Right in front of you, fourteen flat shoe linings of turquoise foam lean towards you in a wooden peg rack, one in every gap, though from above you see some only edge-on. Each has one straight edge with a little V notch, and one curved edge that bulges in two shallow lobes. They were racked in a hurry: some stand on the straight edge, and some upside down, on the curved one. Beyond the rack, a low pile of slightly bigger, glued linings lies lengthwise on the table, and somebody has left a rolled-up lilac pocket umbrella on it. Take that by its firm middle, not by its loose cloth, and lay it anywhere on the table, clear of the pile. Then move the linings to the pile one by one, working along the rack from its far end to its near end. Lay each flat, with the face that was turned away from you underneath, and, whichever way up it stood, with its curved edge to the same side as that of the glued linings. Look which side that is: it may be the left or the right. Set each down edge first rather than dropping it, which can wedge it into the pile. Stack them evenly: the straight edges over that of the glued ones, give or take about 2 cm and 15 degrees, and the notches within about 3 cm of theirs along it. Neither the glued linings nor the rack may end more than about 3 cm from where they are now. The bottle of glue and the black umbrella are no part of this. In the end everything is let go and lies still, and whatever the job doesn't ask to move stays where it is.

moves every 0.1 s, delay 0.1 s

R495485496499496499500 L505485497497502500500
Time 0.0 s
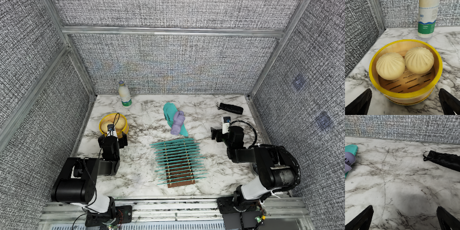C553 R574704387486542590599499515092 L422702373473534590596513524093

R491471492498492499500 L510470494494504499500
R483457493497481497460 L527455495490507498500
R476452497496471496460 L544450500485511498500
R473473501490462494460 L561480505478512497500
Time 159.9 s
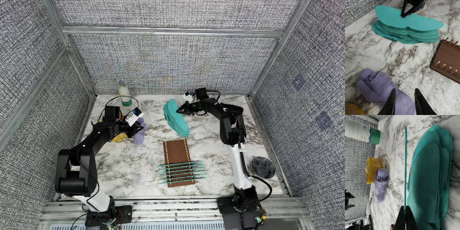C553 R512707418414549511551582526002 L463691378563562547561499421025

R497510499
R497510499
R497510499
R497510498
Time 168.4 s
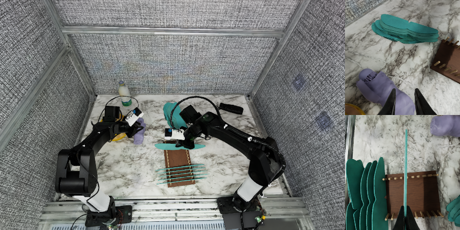C553 R510688354449586497505506600002 L463691378563562547561499421025

R503502569477534504499
R503502568474536507499
R502502567473537510499
R501502565472538513499 L512501487498504504505
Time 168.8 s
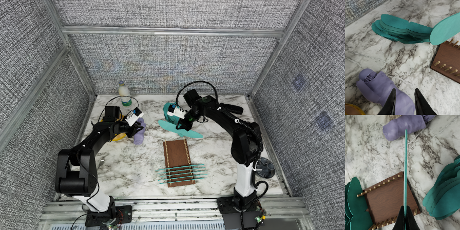C553 R511689380443582500538527588002 L463691378563562547561499421025

R501503565471539516499 L525502474497508507505
R499503565472540520499 L540504456496513511500
R498503566473540523499 L551502443496517514500
R497502564477539524499 L553502437496518516500
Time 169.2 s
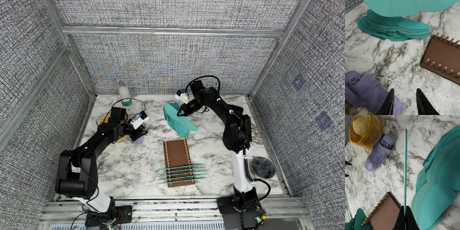C553 R513692403431572506562555557002 L474692368563568536551499414030

R495499563481537525499 L551504437495517518500
R493511543488525519499 L549508436495516519500
R492525526495515513499 L547510437494515520500
R493537511497507507499 L546506440495514519500
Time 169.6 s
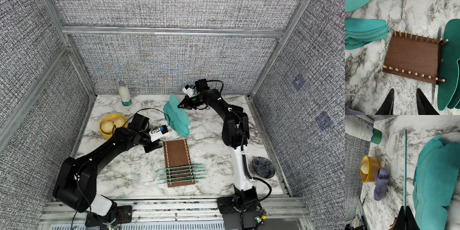C553 R513695417422560518563573528002 L494695347557580517528501404030

R494541506499503504499 L546502444496513518500
R494530506501502502499 L550506459497509515500
R495521505503501502499 L553516472497505514500
R495513504503501501499 L543520489498499510500
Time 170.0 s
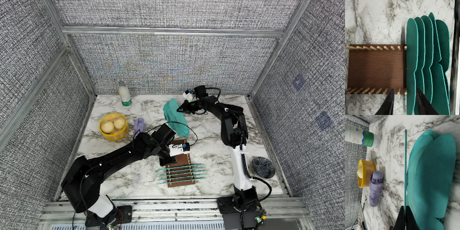C553 R513705417421559518562575524002 L513696330547588505509500400030

R496511503 L535516500499496506500
R496510502 L519506505501495502500
R497511500 L511498508502495500500
R497511499 L506495506503497499500
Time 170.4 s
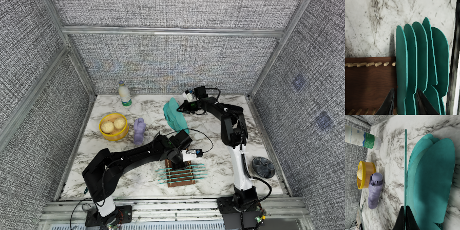C553 R513705418421558520561575526002 L521702329541591503511498401030

R497512499 L505495505502498499500
R497511499 L505495504502498499500
R497511499 L505495504502498499500
R497510498 L504496503
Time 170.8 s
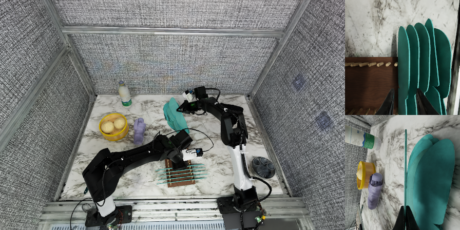C553 R513706418421558520561575526002 L521701330542591504512499401030

R498507499 L503498501
R499502500
R500499502
hold
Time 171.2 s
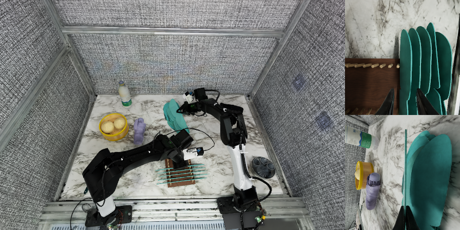C553 R513708418421558520561575525002 L522701330542591506513500401030

hold
hold
R501502501
R500504500
R500504500
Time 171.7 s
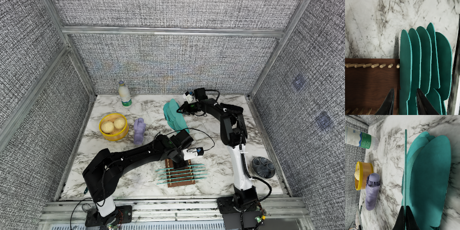C553 R513708419421558520561575525002 L522701330542591506513500401030

R500504500
R500503499
R500503499
R500503499
R500503499
R500503499
R500503499
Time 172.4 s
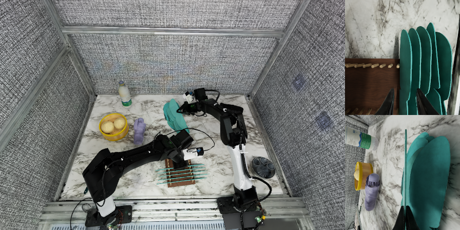C553 R513708419421558521562575525002 L522701330542591506513500401030

hold
hold
hold
hold
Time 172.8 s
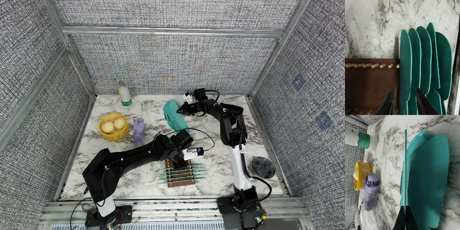C553 R513709418421558520562575525002 L522701330542591506513500401030

hold
R500494500501499501524
R500488501502499501524
R506481504503501501517
R513475507504502501500
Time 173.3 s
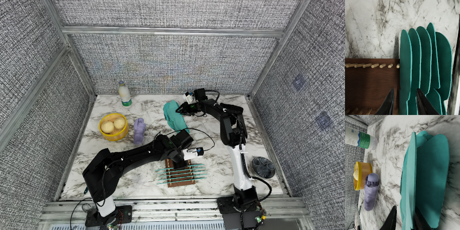C553 R513709418421558520562575525024 L522701330542591506513500401030

R526468513505505502500
R538460517506508502500
R538465516509506493500
R530471510512503484500
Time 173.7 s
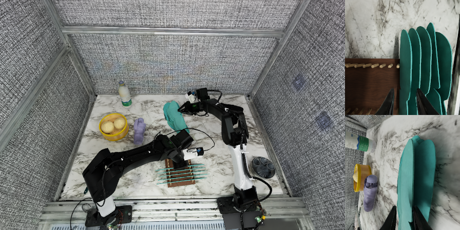C553 R521708422423559525564574522024 L522701330542591506513500401030

R518479504514499474500
R512485500516497468500
R512487499516496465475
R515489499516497463475
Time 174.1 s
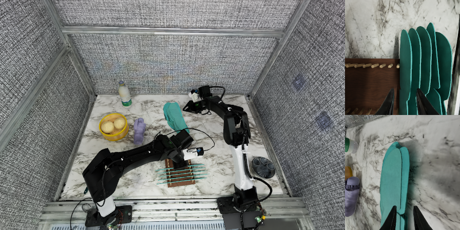C553 R525712422441575530580552529009 L522701330542591506513500401030

R517485503515498468491
R518481505514499472500
R515474506512499482500
R512469507510500490500
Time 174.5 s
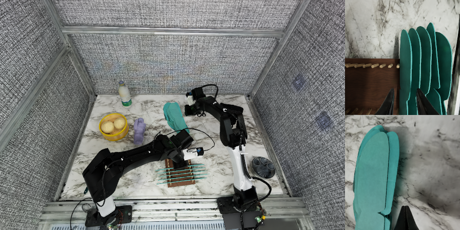C553 R528717421463586535590525535000 L522701330542591506513500401030

R508466507508500495500
R505466505507500498500
R503466504506500499500
R502466504506500500500
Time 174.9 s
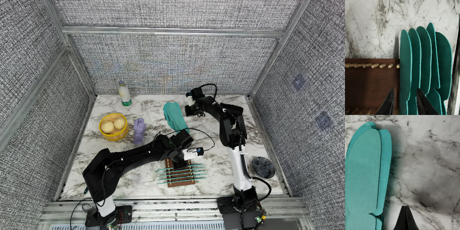C553 R530717422467587537592519535000 L522701330542591506513500401030

R501468504505500501500
R500477504504499501500
R500490502
R500503499
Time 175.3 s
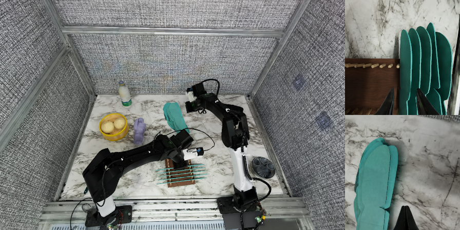C553 R529706424466584542591518537000 L522701330542591506513500401030

R500509497
R500508498
R500507500
R499507500
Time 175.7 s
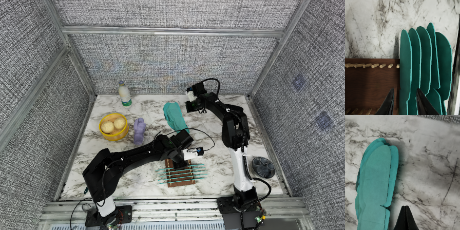C553 R530707423467585541591518537000 L522701330542591506513500401030

R499507500
R499507500
R499507500
R499506500
R499506500
R499506500
R499503500
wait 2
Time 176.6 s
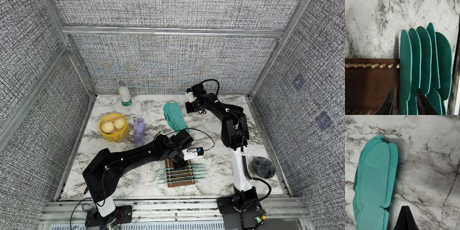C553 R530709423467585540591518537000 L522701330542591506513500401030

hold
R496506500
R493511499
R492516498
R492520496
R494520495
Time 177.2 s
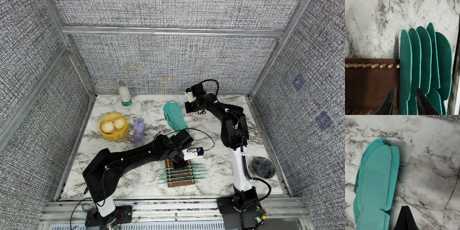C553 R528710423466584541591518538000 L522701330542591506513500401030

R496518496
R497515497
R497515497
R497516496
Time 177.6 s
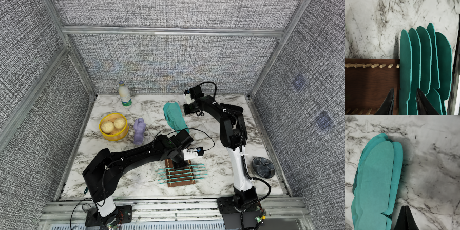C553 R526712423465584541590519539000 L522701330542591506513500401030

R497518495
R498516496499502499500
R500513497499503499500
R502510497499503499500
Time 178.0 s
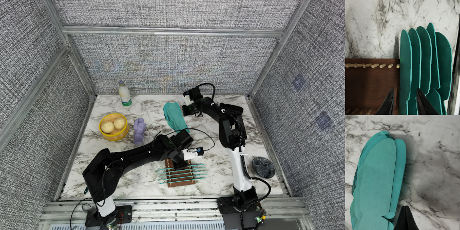C553 R525715422464584541590519539000 L522701330542591506513500401030

R503508498499503498500
R503508497499502498500
R503508498499502498500
R502507497
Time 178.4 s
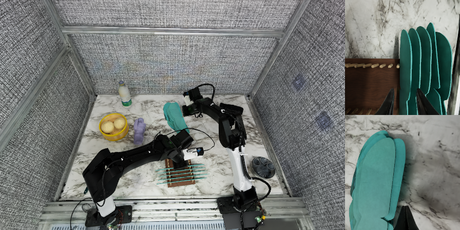C553 R525716422465584541591519538000 L522701330542591506513500401030

R501504498
R501502499
hold
hold
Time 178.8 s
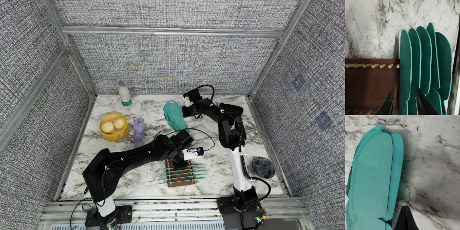C553 R525717421467585541591518537000 L522701330542591506513500401030

hold
R499502500
R498504499
R495504499
R493503497
R491502497
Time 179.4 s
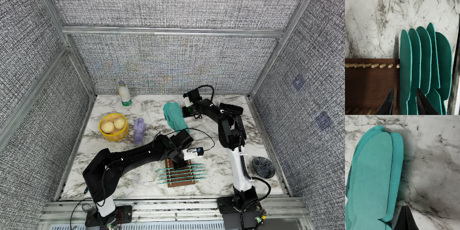C553 R524718421467585541591518537000 L522701330542591506513500401030

R491501497
R492501498
R493501498
R495501499
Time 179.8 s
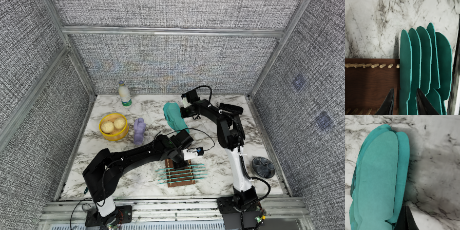C553 R522718420467585541591518537000 L522701330542591506513500401030

R497500500
hold
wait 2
R509498504 L501511501500501500500
R519494507 L501522501500502500500
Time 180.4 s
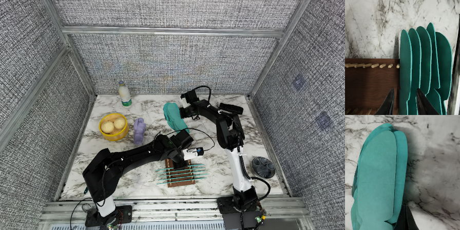C553 R521718420467585541591518537000 L522701330542590506513500401030

R529487500503494501526 L500531501
R536480493506489502526 L497536500
R543466477511480504518 L497529501
R540443469518472506500 L498521504
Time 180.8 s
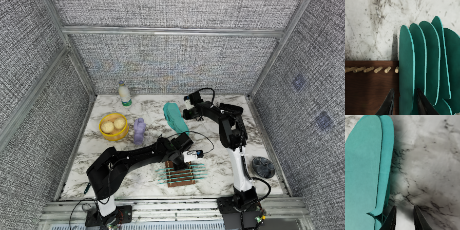C553 R531721416465585538589518542025 L522710330541591504512499401030

R539434463522466508500 L498513503501501499470
R533427464527462510500 L497510501501501500470
R531430462528460510500 L496502500500501501489
R530436457527458509500 L492499496498500503500
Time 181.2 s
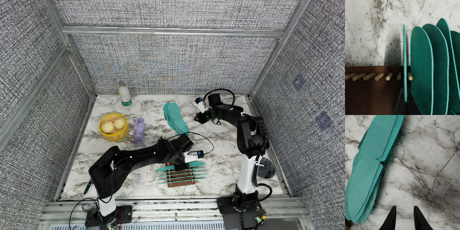C553 R547706404449577539572514567025 L524710331544589506511502401002

R526444457524461508500 L492487497498500503500
R522452454520463508500 L493474499
R509466463513472507500 L495458501
R499477471507481506500 L494447500
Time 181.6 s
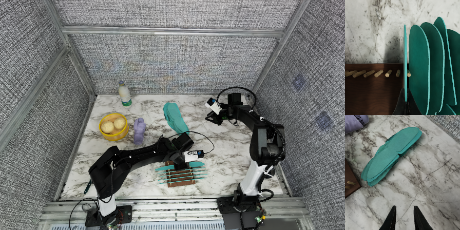C553 R558694396434567535548502588025 L524706331542591505511500401002

R492482481504488505500 L491444503
R493482487503493504500 L488445506
R494482489503495504500 L486463504
R495482491502496504500 L485481500498500503499
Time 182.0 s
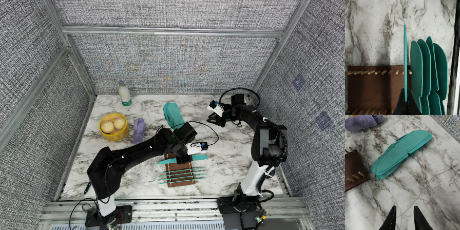C553 R557694393431565531541501591025 L526690335545589507511502401002

R496484493502497503500 L485496494498500503499
R497489495501498502500 L487498494498500502499
R499494498 L490496497
R500497500 L491496497
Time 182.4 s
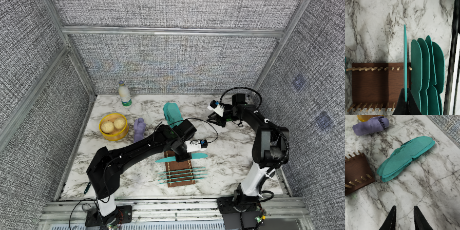C553 R556690391428563530538501592025 L524689334542590505511500401002

R501498502 L492496498
R501498503 L494497499
R501498503 L497499500
hold
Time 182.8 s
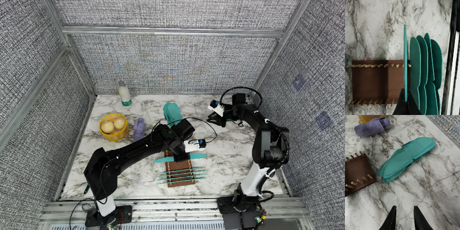C553 R556689391428563530538501592025 L522688333543590505511500401002

hold
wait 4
L498501515497493500499
L497501530493485499499
L494500553489473497499
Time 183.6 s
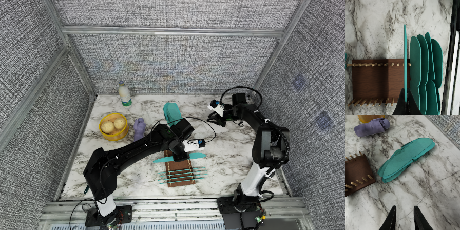C553 R556689391428562530538500592025 L521688336543590505515498401002

L495502567485465496499
L495504571481460493499
L495505570479458490499
L495505567478457487499
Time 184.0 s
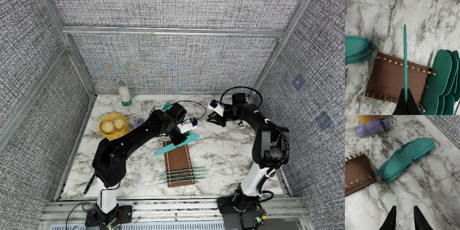C553 R556689391428562530538500592025 L517687360546588510549484415002

L496504566479456484499
L497503566480456482499
L499502567482455480499
L501500569485455477499
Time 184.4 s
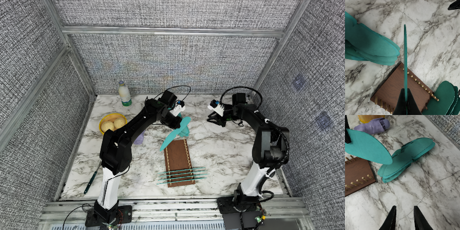C553 R556689391428562530538500592025 L513688381553583517576461448002

L501499569489455475499
L501498570492455473499
L502497572496454472499
L501501570498455472499
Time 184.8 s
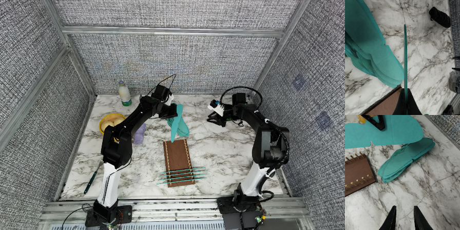C553 R556689391428563530538500592025 L511686400560571535579440487002

L499505568499456474499
L498521555501465480499
L498533543502473485500
L498544529502482491499
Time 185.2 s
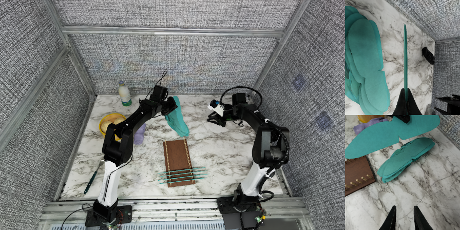C553 R556689391428563530538500592025 L511690413559560554565425513002

L499547522502488495499
L499540518503492497499
L500533515504494498499
L500525514504495498499
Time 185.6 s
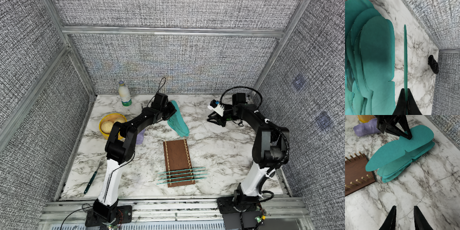C553 R556689391428563530538500592025 L510702415557559557561423518002

L499521512504496499499
L499518511503496499499
L498517510502496500499
L498515509502496500499
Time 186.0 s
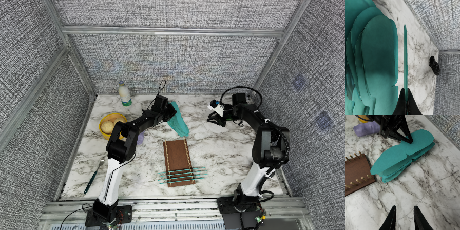C553 R556689391428563530538500592025 L511705416558557558560422516002

L498515508501496500499
L498515508501496501499
L497514508500496501499
L497515508500496501499
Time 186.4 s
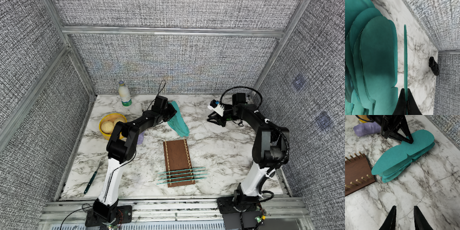C553 R556689391428563530538500592025 L511705416558556559560421516002

L498512506500496501499
L498505505
L500497504
L501495503
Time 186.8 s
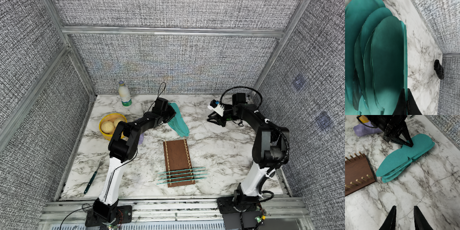C553 R556689391428563530538500592025 L510709418555557561560422519002

L501496501
L501497500
L502497500
L502497500
L501497500
L501497500
L501497500
L501497500
L501498500
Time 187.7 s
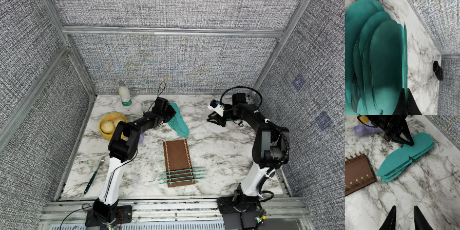C553 R556689391428563530538500592025 L510709418555557561560422518002

hold
hold
hold
hold
L501496499500501500524
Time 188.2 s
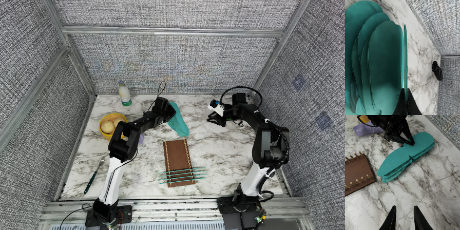C553 R556689391428563530538500592025 L510708418555556561560422518002

L500490499501501499524
L493484498502499499517
L486478496
L471470491502496499500
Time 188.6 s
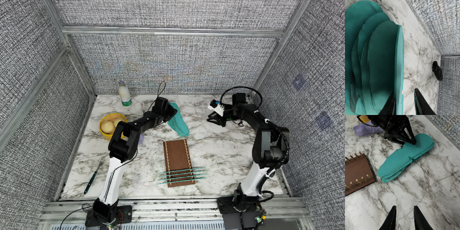C553 R556689391428563530538500592025 L510708418555557561560422518025

L458463488502494499500
L470464468506507505500
L489470449511521511500
L508480428514535518500
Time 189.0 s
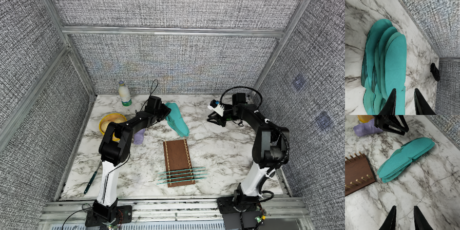C553 R556689391428563530538500592025 L498700412553557563563424516025

L519487417515544522500
L526493412516548524500
L528497411517550525500
L527503410516550525500
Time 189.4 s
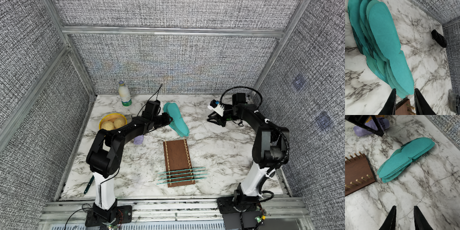C553 R556689391428563530538500592025 L505696388563562547577440477025

L525507410516550526500
L522510410515550526500
L519511410515550526500
L516511410515549527500
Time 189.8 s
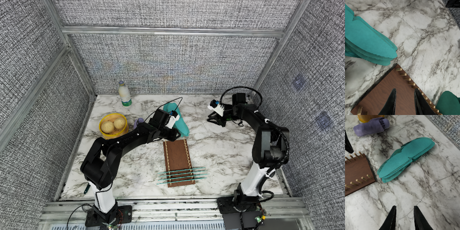C553 R556689391428563530538500592025 L516697362565572525565465433025

L513512412516547527500
L509512418515544526500
L505511426514540525500
L500508444512532521500
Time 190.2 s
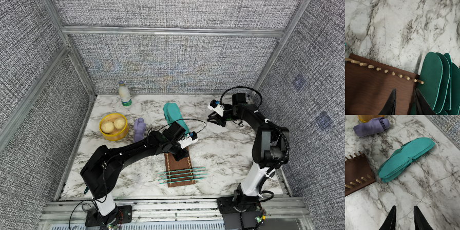C553 R556689391428563530538500592025 L524700335553584507532488406025

L498502460511525516500
L495499479507515510500
L492500491504508507500
L491499497502503504500
